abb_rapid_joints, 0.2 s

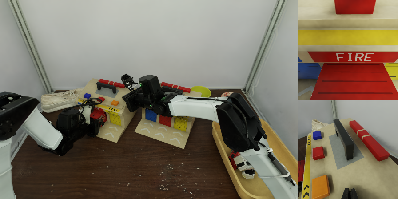R joints 46 142 117 4 -3 -1, 483 111 148, 61 70 -37, 75 -66 0, 0. L joints -18 114 38 53 3 1, 443 243 51, 86 -34 -39, -37 -93 0, 41. Camera -177 16 669, 78 -1 -63, -1 -100 0
T_ROB_R: MoveAbsJ [45.9,142.4,117.0,4.2,-3.1,-0.5], vmax, fine, tool0;
T_ROB_R: g_MoveTo 0.0;
T_ROB_L: MoveAbsJ [-18.3,114.1,38.4,53.4,3.1,1.3], vmax, fine, tool0;
T_ROB_L: g_MoveTo 40.8;

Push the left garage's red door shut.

T_ROB_R: MoveAbsJ [45.9,143.0,116.7,3.3,-2.9,-0.8], vmax, fine, tool0;
T_ROB_L: MoveAbsJ [-18.4,113.8,37.9,53.3,3.0,1.3], vmax, fine, tool0;
T_ROB_L: g_MoveTo 53.3;
